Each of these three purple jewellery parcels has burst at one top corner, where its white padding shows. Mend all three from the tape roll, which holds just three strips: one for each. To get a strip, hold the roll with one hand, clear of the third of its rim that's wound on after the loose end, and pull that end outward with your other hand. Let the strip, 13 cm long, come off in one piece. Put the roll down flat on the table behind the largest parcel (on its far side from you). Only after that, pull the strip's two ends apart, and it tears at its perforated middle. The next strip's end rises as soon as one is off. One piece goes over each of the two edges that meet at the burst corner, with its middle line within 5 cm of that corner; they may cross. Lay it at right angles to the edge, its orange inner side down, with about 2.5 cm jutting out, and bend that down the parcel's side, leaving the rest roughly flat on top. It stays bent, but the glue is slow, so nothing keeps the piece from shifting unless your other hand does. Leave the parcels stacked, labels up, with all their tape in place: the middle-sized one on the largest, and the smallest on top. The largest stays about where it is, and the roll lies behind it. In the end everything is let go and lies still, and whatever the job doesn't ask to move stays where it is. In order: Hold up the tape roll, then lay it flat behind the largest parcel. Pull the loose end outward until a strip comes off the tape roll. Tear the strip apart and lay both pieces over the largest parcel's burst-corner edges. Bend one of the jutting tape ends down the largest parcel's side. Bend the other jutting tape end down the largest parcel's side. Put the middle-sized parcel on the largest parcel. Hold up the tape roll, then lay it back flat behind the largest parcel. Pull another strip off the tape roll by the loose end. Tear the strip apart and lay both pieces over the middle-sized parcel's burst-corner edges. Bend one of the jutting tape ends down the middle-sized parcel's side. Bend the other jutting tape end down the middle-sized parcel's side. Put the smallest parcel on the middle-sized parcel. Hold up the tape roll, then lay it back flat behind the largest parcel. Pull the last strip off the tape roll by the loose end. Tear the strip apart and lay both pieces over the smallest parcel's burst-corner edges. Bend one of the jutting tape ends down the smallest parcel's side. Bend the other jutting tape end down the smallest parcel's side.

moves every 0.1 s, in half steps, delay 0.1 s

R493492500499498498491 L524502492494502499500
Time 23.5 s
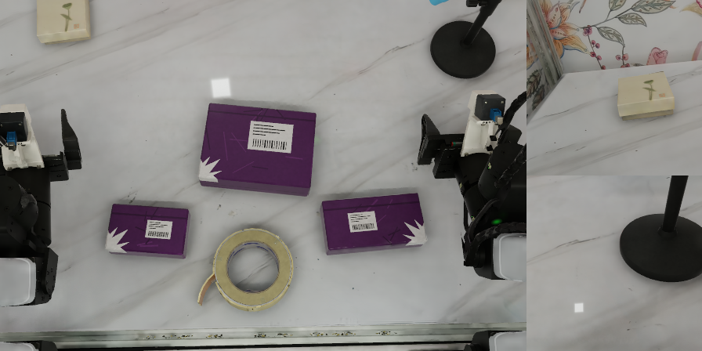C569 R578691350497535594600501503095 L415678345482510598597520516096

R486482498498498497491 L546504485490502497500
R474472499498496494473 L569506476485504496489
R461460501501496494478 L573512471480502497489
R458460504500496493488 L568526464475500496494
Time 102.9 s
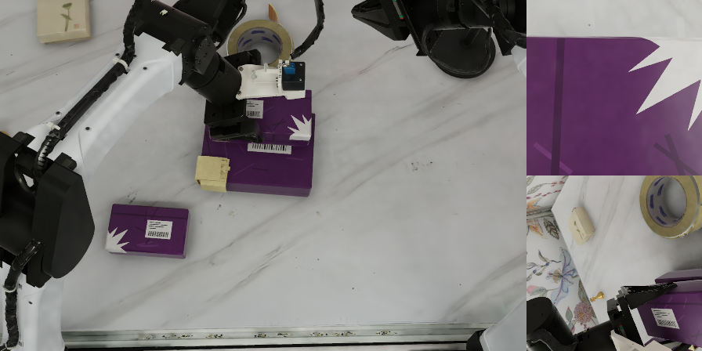C569 R530640361434563540551577462000 L501684347550587498494502400078

L497484492497504492490
L497480492497504492490
L498478491497504492490
L498478491497504492490
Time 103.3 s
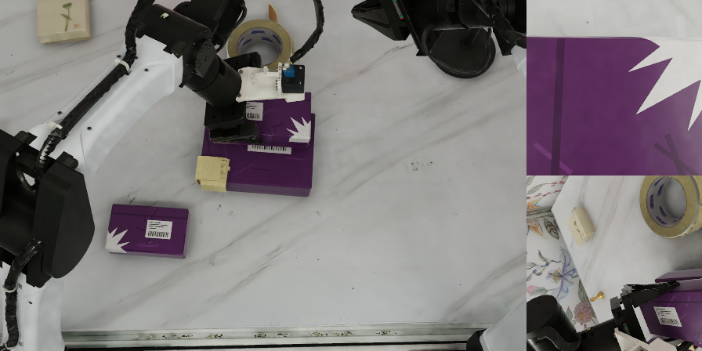C569 R530640361434563540551577462000 L501685347550587498494502400078

L498480491497504492490
L497480492495504494490
L497482492496502495490
L500484493
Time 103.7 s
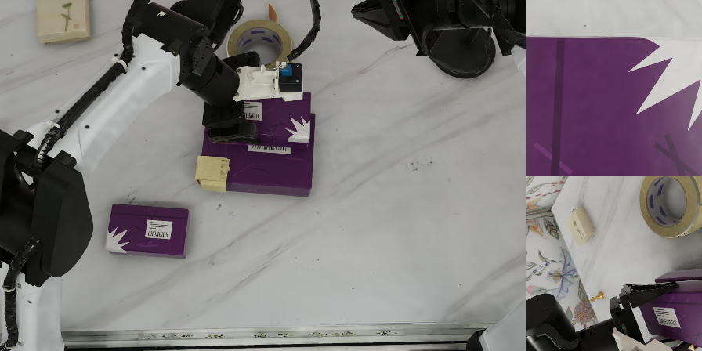C569 R530640361434563540551577462000 L501684346552585497493501400078

L502486496
L502486499
L503486500
L501488502
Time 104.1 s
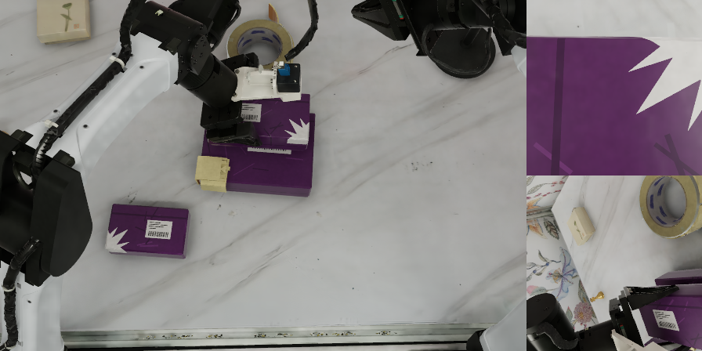C569 R530640361434563540551577462000 L501684346553585495492499400078

L501490502
L500492500
L500492500
L500494500
L500494500
L500494500
hold
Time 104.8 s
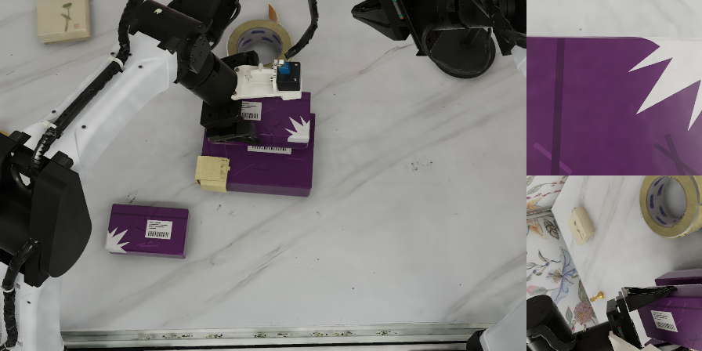C569 R530640361434563540551577462000 L501683346553585496492500400078

hold
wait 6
L502512499
L503520498
L502532499500502503490
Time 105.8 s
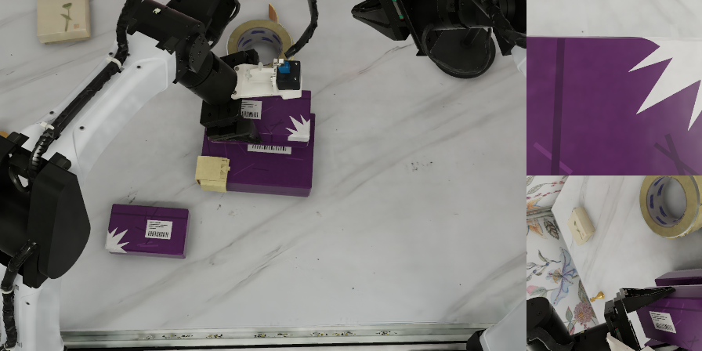C569 R530640361434563540551577462000 L501683346553584496492500400078

L500538500
L500532503
L498530501
L500524503500500503518
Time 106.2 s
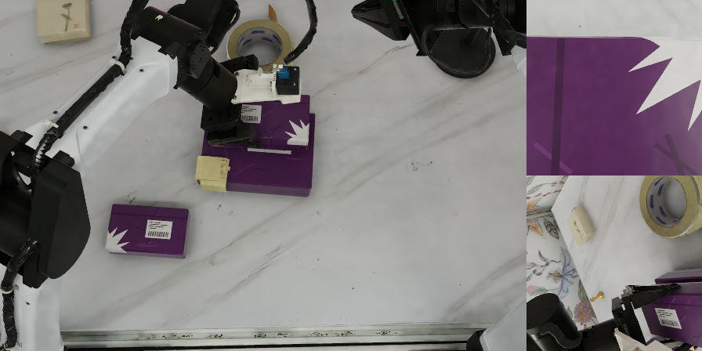C569 R530640361434563540551577462000 L501686346553585496492500400078

L500520503500500503518
L498518501500500503513
L496520498
L495520496
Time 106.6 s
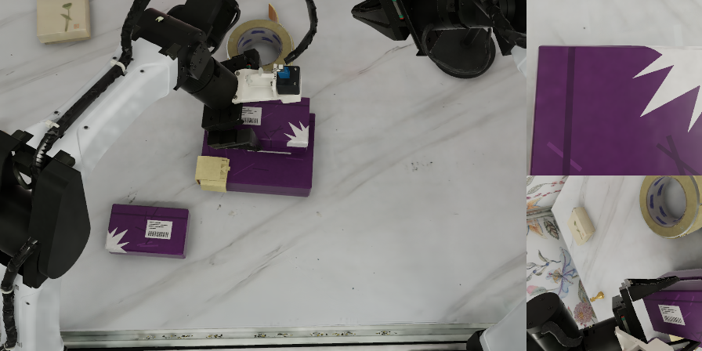C569 R530640361434563540551577462000 L501686347554584497492502400094

L495518496
L492498499
L487480500
L477442499
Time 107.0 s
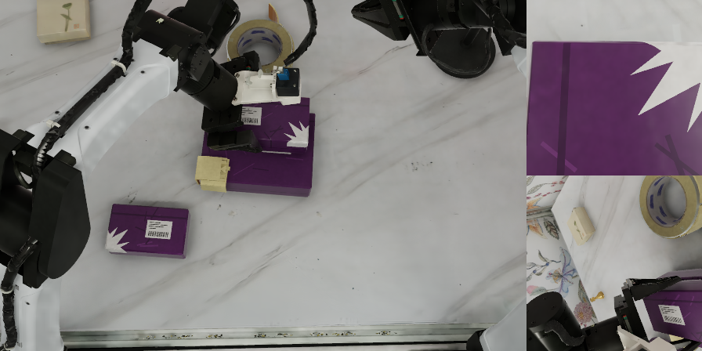C569 R530640361434563540551577462000 L501687346553584496492501400094

L473406500
L471404501
L465420496
L469458488492500506500
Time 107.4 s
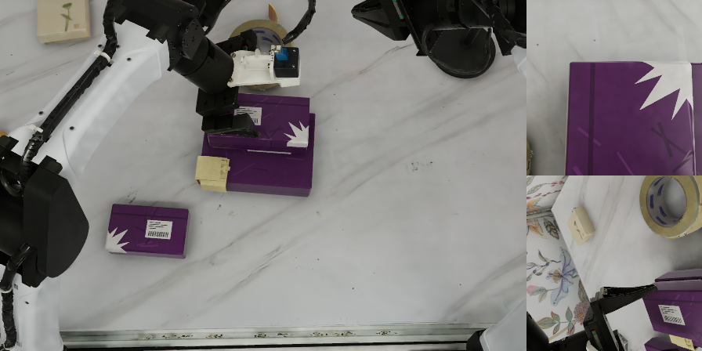C569 R530640361434563540551577462000 L499673348554584499491504400094

L476480485491500504500
L483496487492500503500
L487502492494500502500
L490500497
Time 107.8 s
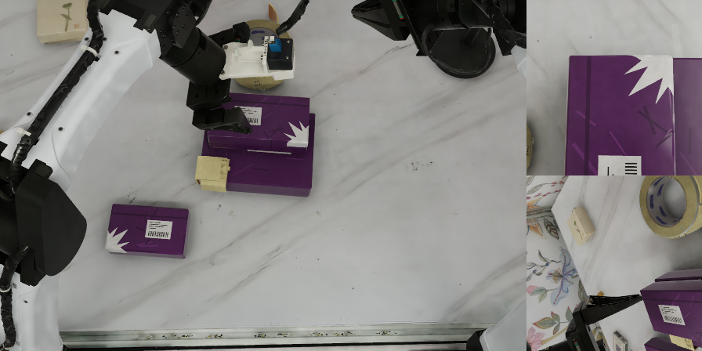C569 R530640361434563540551577462000 L498670346553585497491502400094

L490500497
L493500500
hold
hold
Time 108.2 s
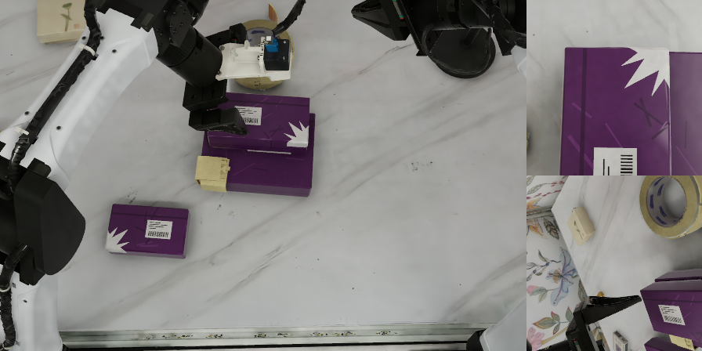C569 R530640361434563540551577462000 L496670346552585496491500400094

hold
L503498500
hold
hold
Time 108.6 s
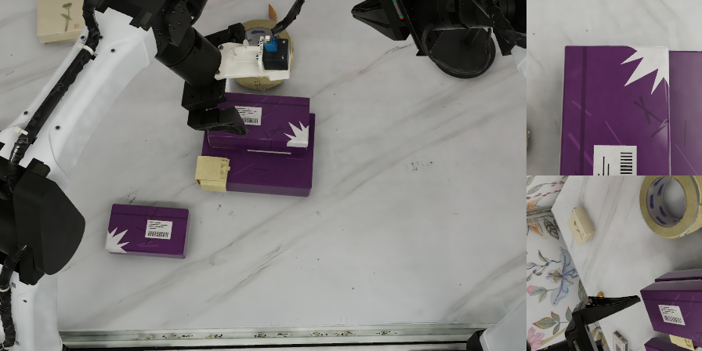C569 R530640361434563540551577462000 L496670346552585496491500400094

hold
R488510504502496493514 L495494506504498492495
R475520506508492487507 L487488512508494487495
R457538517514486475508 L472476523514490475484
R440554527518480464500 L462454533521486465487
R436562538523478458511 L461434541528486454480
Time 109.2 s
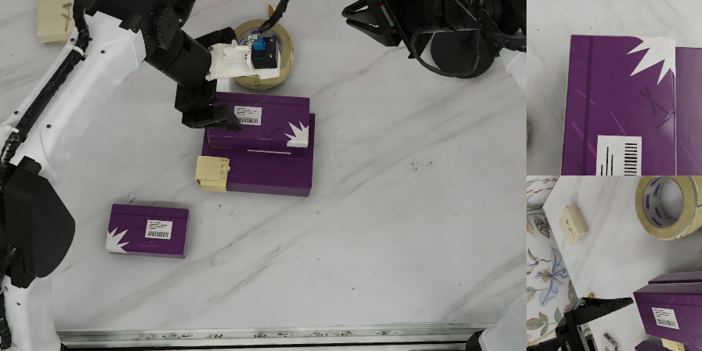C569 R527643361436567539557574466009 L493671347557582498495500400081

R441558544528478457508 L463426547532486449487
R448550544532480456512 L465426551532486446479
R450542547535480457508 L465428551531488447486
R448538548535480457512 L461426551529488449480
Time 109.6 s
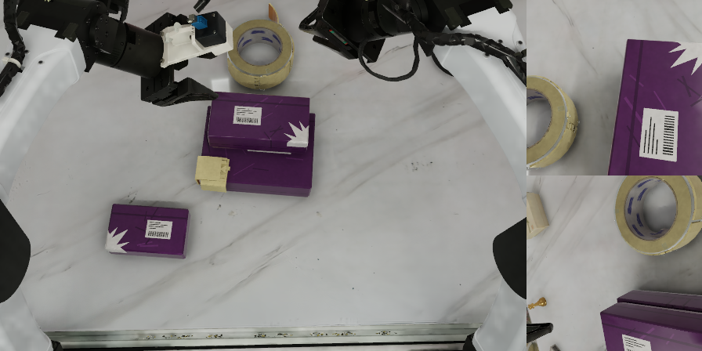C569 R516655364446576536575563480024 L484664354573567513506512401055

R451538548535480459508 L458420551530488450487
R465528541528486467500 L473430537524492462492
R467530539526486468508 L471428534523494463495
R464528542529484466508 L466424535523494463500
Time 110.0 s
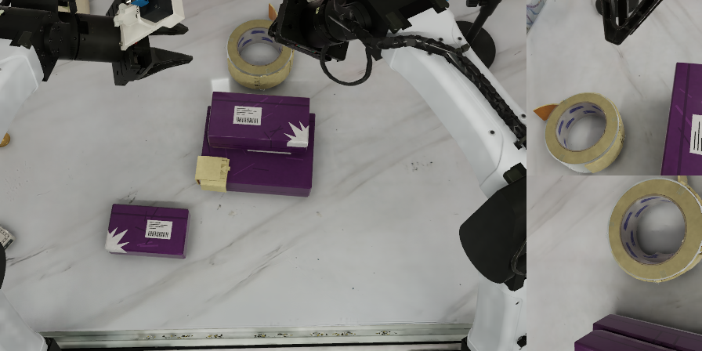C569 R508663368458581540588547497037 L475655362585546526518522404037

R467520537524486472500 L469440525517494470500
R461530534525484469508 L477452517513496478500
R457534537527482465508 L493460508511498484500
R454538539529482461509 L503468500509500488500
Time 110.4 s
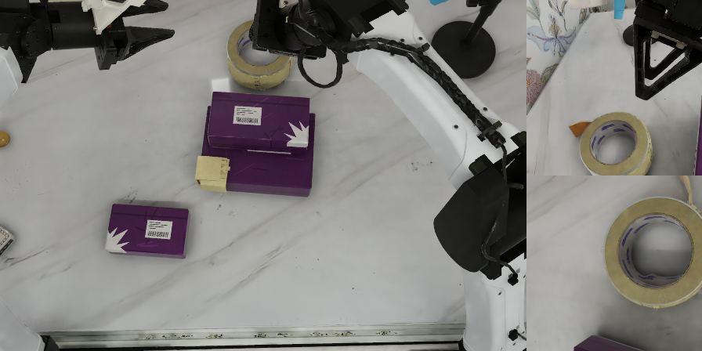C569 R503668371465583544593535508047 L470650366588535531524524406035

R453538537527482463505 L500476497505498494500
R462532533523486468500 L499482498505498496500
R474522532523488473500 L498484497
R481514529519492479500 L498486497
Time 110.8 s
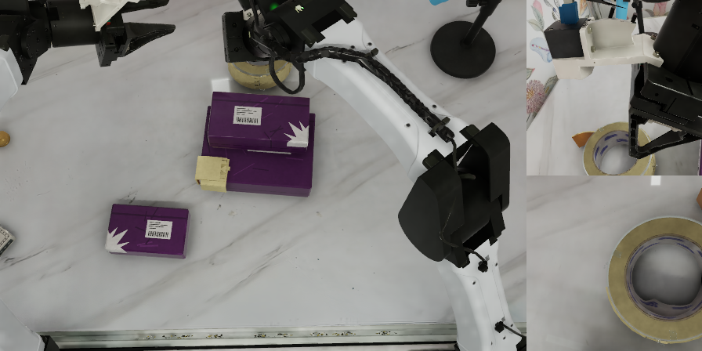C569 R495675374474583549596517521053 L471649367589532531524525406035

R482510526517494483500 L498486497
R481508524516494485500 L498488497
R481512519512494486500 L499492498
R481512519512494489500
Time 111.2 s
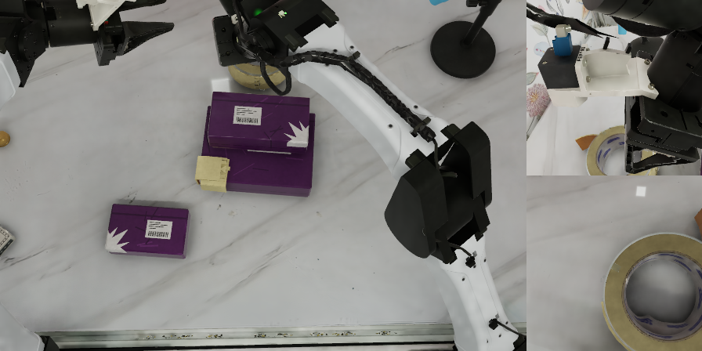C569 R493677376479582553596508525053 L471647366590530533525526407035

R485508516511496492500
R486510515508498491500 L500504500
R484508515510498493500
R485510514508498494500
